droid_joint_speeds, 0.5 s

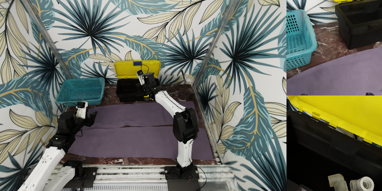R joints 25 111 96 -16 2 -9, 525 -66 231, 78 34 -53, 47 -87 14, 60. L joints -6 43 32 -11 8 3, 299 243 222, 89 -25 -38, -27 -96 0, 58. Camera -120 -61 891, 63 -2 -77, -1 -100 1

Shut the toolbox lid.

[0.09, 0.02, -0.19, 0.68, 0.26, -1.36, 0.24, 0.00, 0.00, 0.00, 0.00, 0.00, 0.00, 0.38]
